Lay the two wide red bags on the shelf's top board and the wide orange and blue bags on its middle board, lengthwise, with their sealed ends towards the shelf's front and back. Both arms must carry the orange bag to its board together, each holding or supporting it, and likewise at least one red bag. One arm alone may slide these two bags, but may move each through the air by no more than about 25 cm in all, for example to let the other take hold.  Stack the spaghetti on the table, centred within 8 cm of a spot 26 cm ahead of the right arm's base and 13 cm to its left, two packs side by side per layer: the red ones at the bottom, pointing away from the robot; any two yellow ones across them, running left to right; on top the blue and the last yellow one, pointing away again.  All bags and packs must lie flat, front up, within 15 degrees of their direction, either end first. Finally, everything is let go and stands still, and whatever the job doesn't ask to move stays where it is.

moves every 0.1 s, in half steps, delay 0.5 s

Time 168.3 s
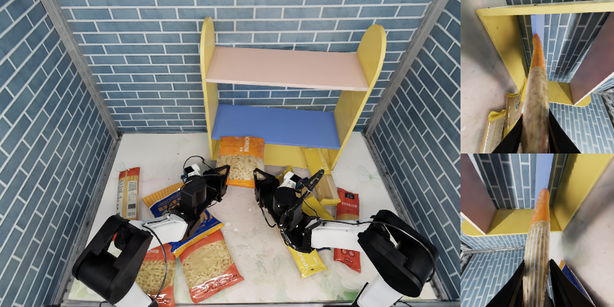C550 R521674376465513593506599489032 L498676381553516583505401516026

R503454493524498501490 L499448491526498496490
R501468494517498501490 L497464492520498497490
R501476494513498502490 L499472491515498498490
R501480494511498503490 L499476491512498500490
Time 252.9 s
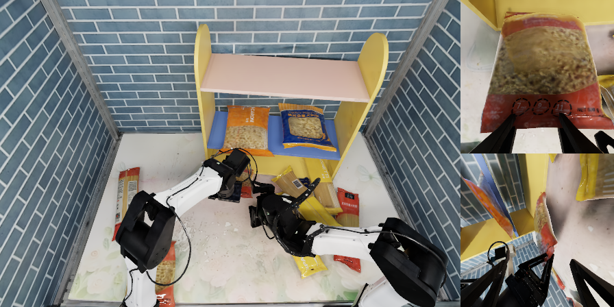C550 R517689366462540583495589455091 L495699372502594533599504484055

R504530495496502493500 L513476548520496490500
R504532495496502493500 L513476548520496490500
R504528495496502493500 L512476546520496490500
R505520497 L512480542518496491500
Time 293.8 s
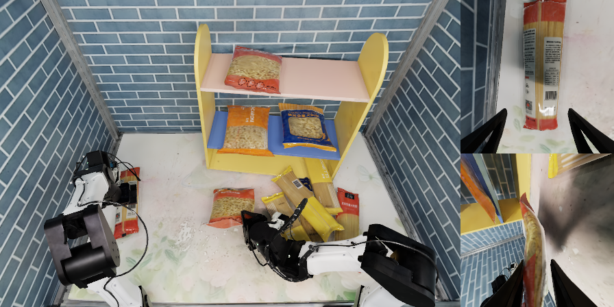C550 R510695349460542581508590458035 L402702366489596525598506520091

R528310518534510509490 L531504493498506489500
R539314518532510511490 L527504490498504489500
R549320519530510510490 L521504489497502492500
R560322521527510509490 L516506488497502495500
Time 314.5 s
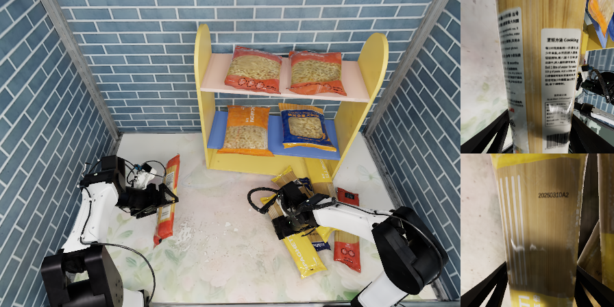C550 R548717347494597522595499531079 L451680352561575525577437502079

R362466520516540507490
R408484522516530507490
R444494523516524507490
R480498524517516504490
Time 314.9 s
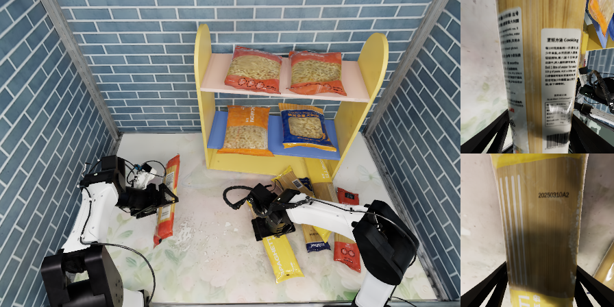C550 R529713343500599517598497520079 L451680352561575525577437502079

R491498524515512502490
R500496523513508502490
R505496520512508500490
R506496517512506500490
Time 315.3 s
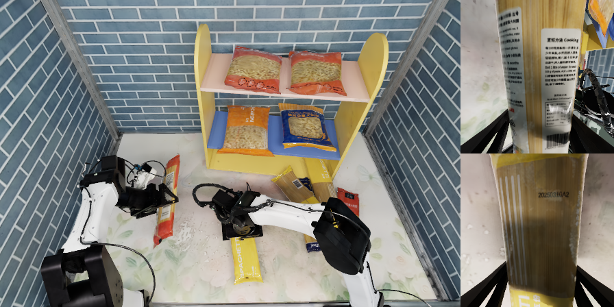C550 R507716343501598518600498506079 L451680352561575525577437502079

R503496517512506500490
R504496518512506500490
R504496518509506499490
R504496518509506499490
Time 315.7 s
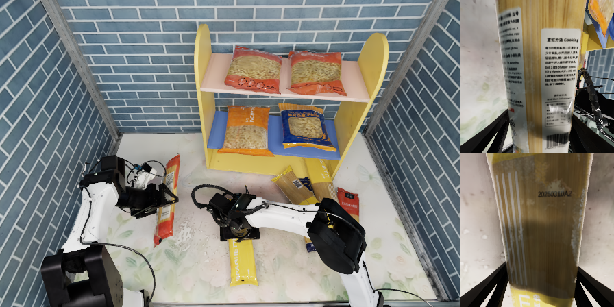C550 R506718343501598520600498503079 L451680352561575525577437502079

R503496517511506498490
R502496515511506498490
R503496517509506499490
R504496518509506499490
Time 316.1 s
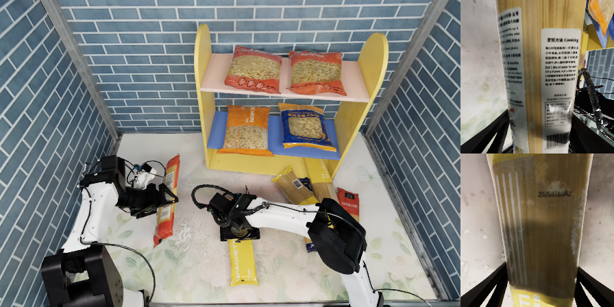C550 R506718343501598520600499503079 L451680352561575525577437502079

R503496517511506498514
R503496512511506498514
R502494511509506499511
R501492506507506500500
R503486501507504500500
R501480497507502500500
R502462496509502504500
R502444496511500507500
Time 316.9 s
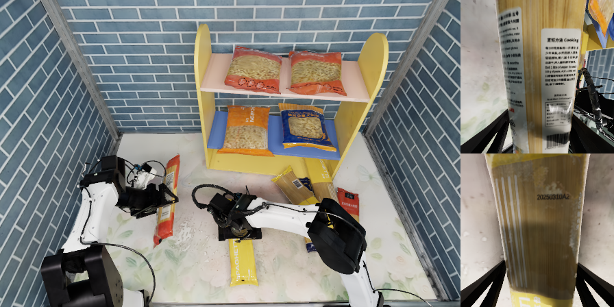C550 R506718344501598521600499501091 L451680352561575525577437502079

R501420497513500513500
R494394501517500520500
R481388512518504533500
R475396516515508543500
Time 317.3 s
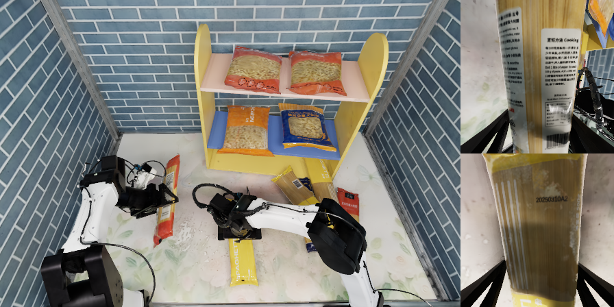C550 R506718345501597523600499500091 L451680352561575525577437502079

R459416533505514565500 L499500503
R442428550500520587500 L501500506502498499490
R446424569495522606500 L510504524505494497490
R447408578497522620500 L516508542510490496490
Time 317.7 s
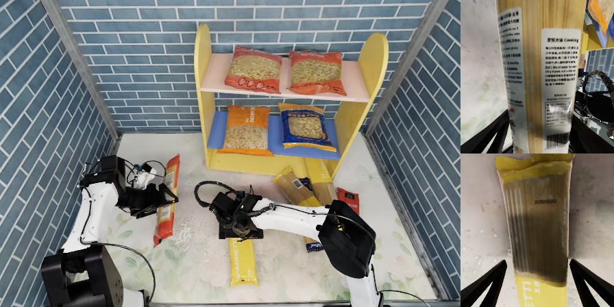C550 R506712344496596526600505499091 L451680352561575525577437502079

R457386571503514623500 L533512562515486493490
R467366565509508621500 L544512579520482490490
R484348550518498616500 L554510584519482486490
R501338535524492610500 L560504585522482482490
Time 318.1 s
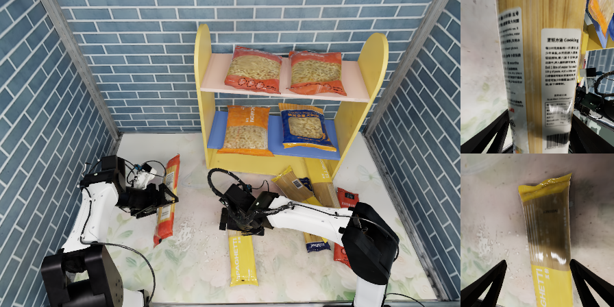C550 R504705347474592528595529491091 L451680352561575525577437502079

R522330512530484601500 L566496579523482481490
R535326495537478597500 L571488573524484478490
R550332471542474587500 L576478566526486474490
R560342453547470576500 L578472565527486471490
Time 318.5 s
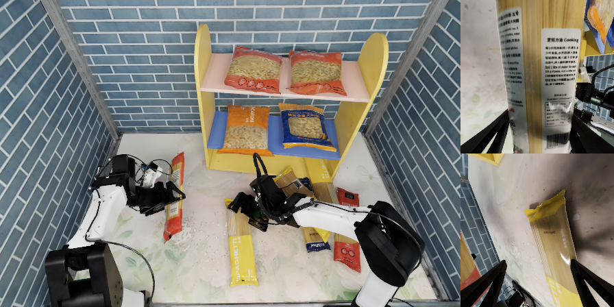C550 R507703356439574530569568473091 L457685358562573530576435503079

R564362439547472560500 L580464556528488469490
R565380434547474549500 L584454552528488466490
R549404442541478536500 L586444543528490462490
R537424453535484526500 L588436535529492459490
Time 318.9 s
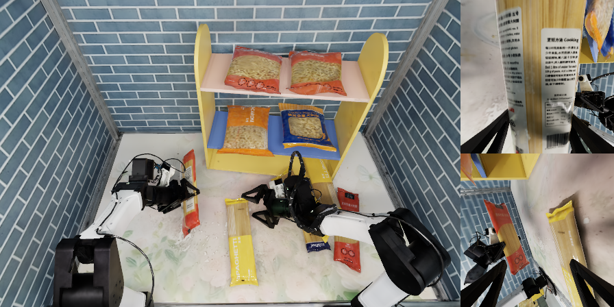C550 R515693358415541533534590473091 L468689364566567535570429505079

R514434470531486516500 L587428526527494457490
R506440482528490511500 L587420519528496454490
R501444490527492509500 L585412508529498452490
R501452494523494507500 L584404499527500448490
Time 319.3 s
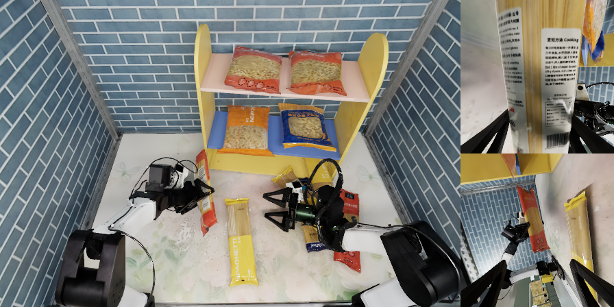C550 R527683351406515531510598483091 L480692366572558539560420506079

R502456496520496506500 L581396487526502446490
R501460497519498505500 L578390478525504442490
R501466497517498504500 L572386467524506443490
R500476500514500503500 L565386457522508441490
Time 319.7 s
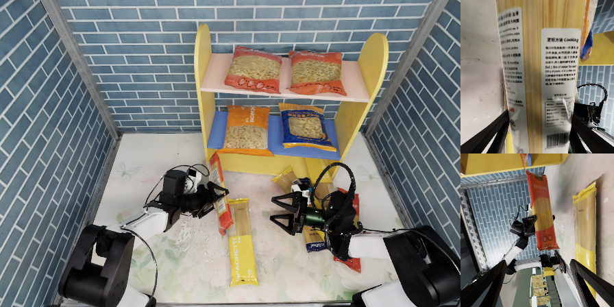C550 R530680347404507527504599488091 L494692363580546539547412507079

R499488503508500502500 L556392454520510445490
R500494504 L549398453521510450490
R500498504 L535406469520506457490
R500502504 L525412480522502463490
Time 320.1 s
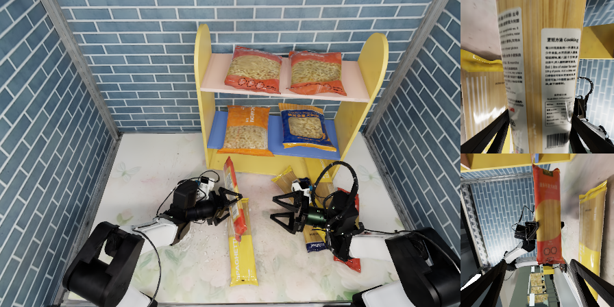C550 R531676346404504526502600493091 L506689356588532534530405509079

R499502503 L513414499526498470490
R499502503 L508420509526494474490
L505424516527492476490
L503426517527492479490
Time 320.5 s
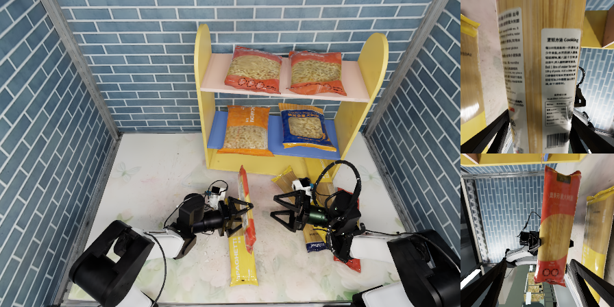C550 R531674346403501526500600498091 L514686345595519526516402513079

L503428517527492479490
L502430515528492480490
L502432515528492480490
L501436513526494481490
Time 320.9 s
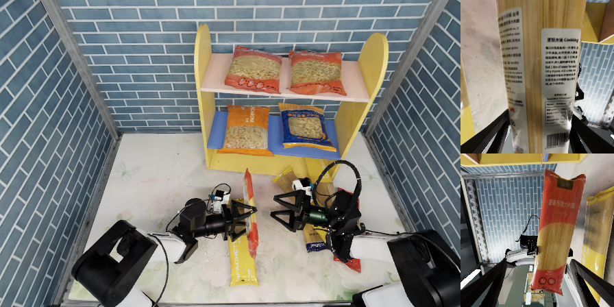C550 R531674346403501526500600498091 L517684342596514523511402514079

L500442512523496484490
L501452509519496486490
L501460506514498489490
L500468504512498493490
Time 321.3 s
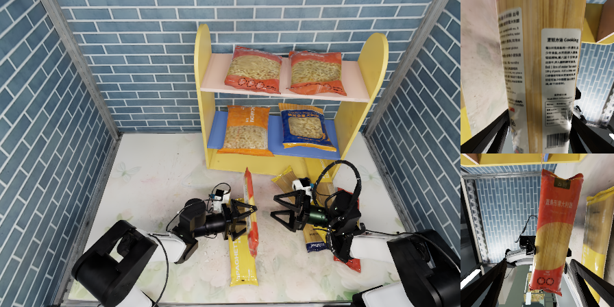C550 R531674346403501526500600498091 L517683342596512524509401513079

L501478502508500495490
L501484502505500497490
L501490502
L501494502
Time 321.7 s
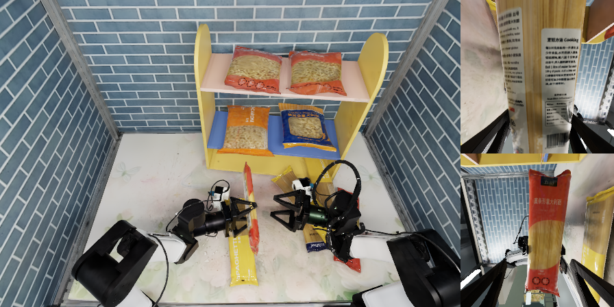C550 R531674346403501526500600498091 L517679343596506527504400507079

L501496502
hold
hold
hold
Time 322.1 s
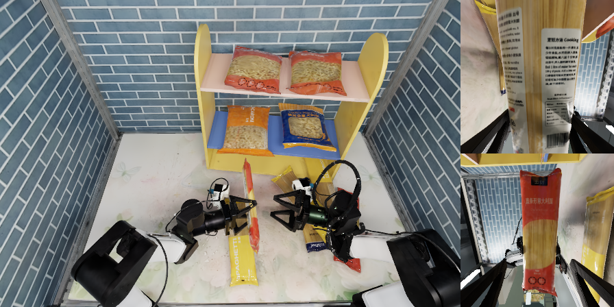C550 R531674346403501526501600498091 L517676344596503527502400503079

R493500504
R486502508497502499500
R469504515497504499500
R453506520496508500500
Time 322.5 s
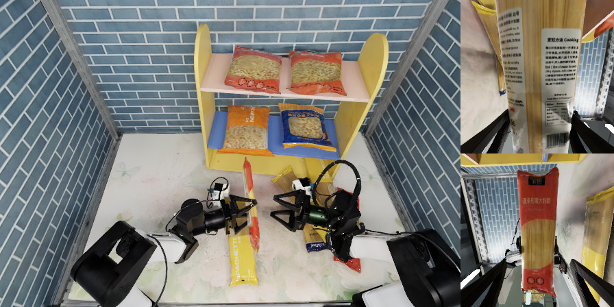C550 R531674346403501526501600498091 L517675344596502527501400503079

R437510520494506499500
R434508522496506500500
R434502522
R437502520498504501500
R450498514
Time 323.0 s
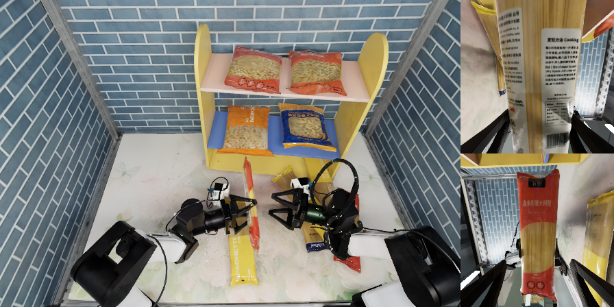C550 R528674348404501526501600498091 L517675344596502527501400502079

R462494512501502502500
R477498505
R483500499
R492502498497500499492
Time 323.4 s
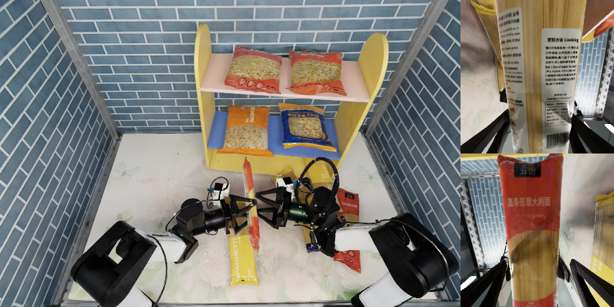C550 R517676350403503525502600496091 L517675344596502527501400502079

R496502498497500499492
R498504497497500499484
R500504496497500499484
R500504496497500499484
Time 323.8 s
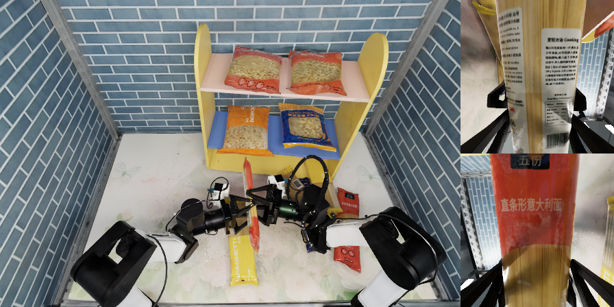C550 R511675352404502526501600497091 L517675344596502528501400503079

R501504494497500499492
R501504494497500499492
R501504494497500499492
R501504494
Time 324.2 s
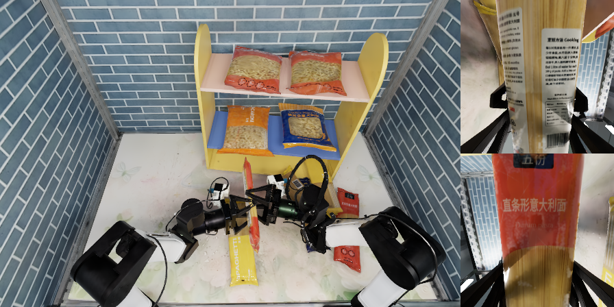C550 R511675352404502526501600497087 L517675344596503528502400503079

R501504494
R501504494
R501504494
R501504494
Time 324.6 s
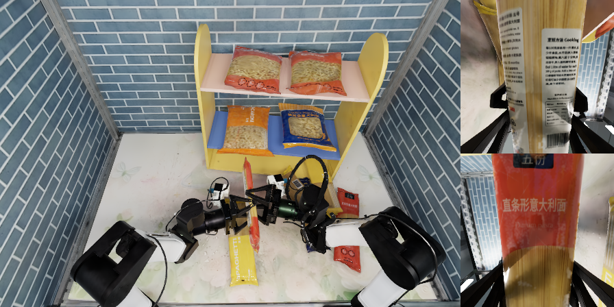C550 R511675352404502526501600497086 L517675344596503527502400503078

R501504494
R501504494
R500504496
R501504497
R501504497
R501504497
R501504497
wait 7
R500504500497498499514
R500504500497498499506
R500504500497498499505
hold
hold
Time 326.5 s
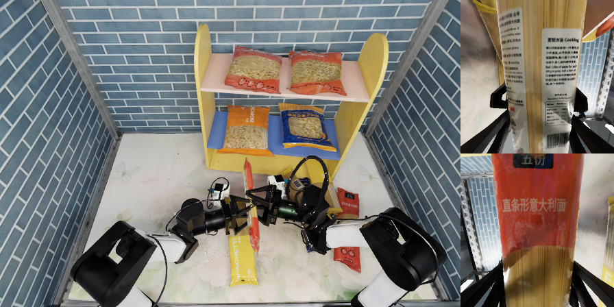C550 R511675352404502527501600497086 L517675344596503527502400503078

hold
hold
hold
hold
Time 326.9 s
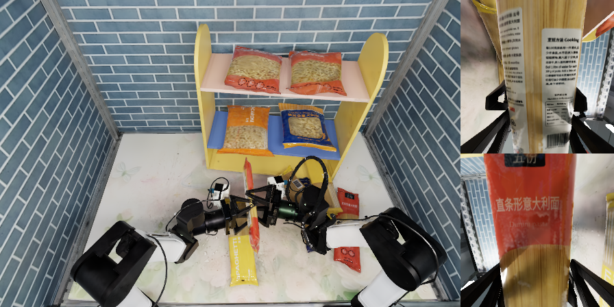C550 R511676351404503527501600494091 L517675344596503527502400503079

R498498501
R499498506
R498498508
R497498514
R497498518
R497498518
R499498517
R500498514503504501492
R500498514500506500492
R500500514500506500484
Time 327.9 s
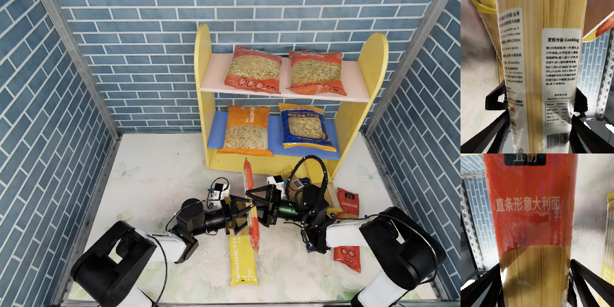C550 R511676352403503525501600495091 L517675344596503527502400503079

R500502514500506500484
R500502514500506500484
R500502512500504500492
R502502511500504500492 L502498496
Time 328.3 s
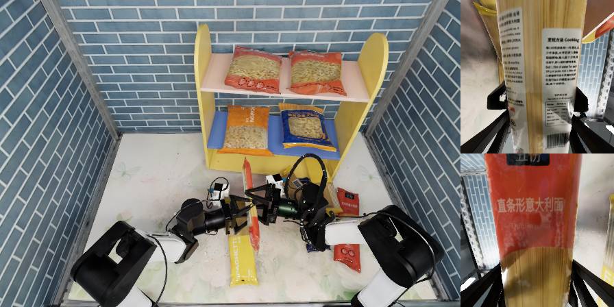C550 R511675352403502524501600496088 L517676344596503528502400503079

R502500511500506500492 L502498496
R503500508 L501498494
R503502508 L503498493
R503502508 L502498496
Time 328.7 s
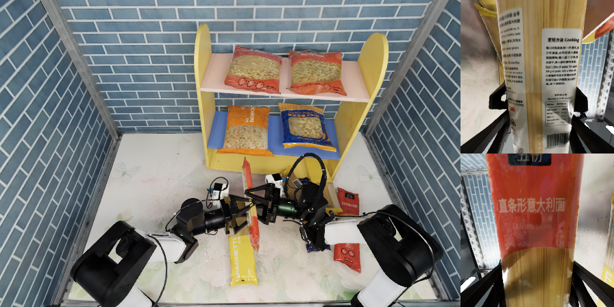C550 R510675352403502523501600496086 L517676344596503528502400503078

R503502508 L502498496
R503500508 L502498496
R503502508 L502498496
R503502508 L502498496
R503502508 L502498496
R503500508 L502498496
R503500508 L502498496
R503500508 L502498496
R503500508500504500514 L502498496
R503500508500504500506 L502500496
R501500506500504500505 L502498496
R499494494 L496500505
R498492489500492500500 L495500510
R497492488500492500500 L493500511503494501490
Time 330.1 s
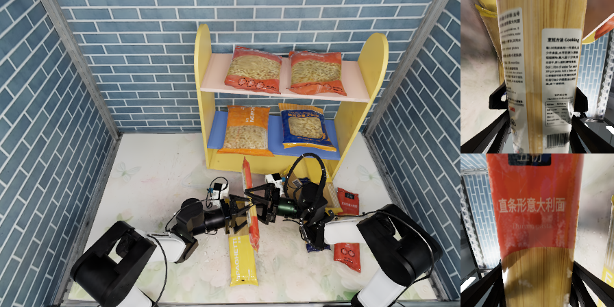C550 R510675353403502523501600496086 L517676345596503529502400503078

R497490488500492500500 L493500511
R498490489501494502500 L495500510
R498488489501494502500 L497500507
R499488491501494502500 L497500507
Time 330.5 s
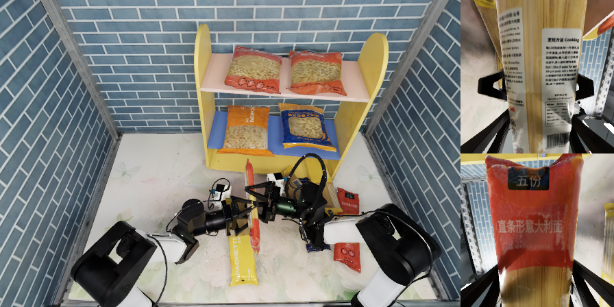C550 R511676355404503529502600496091 L518675343597502525501400504079

R499488491501494502500 L497500507
R499486494501494502500 L497500507
R499486494 L498500504
R500488496 L498500504
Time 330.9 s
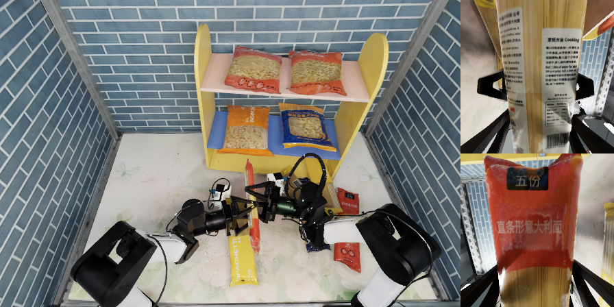C550 R511676355404503528502600495091 L518675343597502525502400504079

R500488496
R500488496
R500488496
R499488494
R500488496
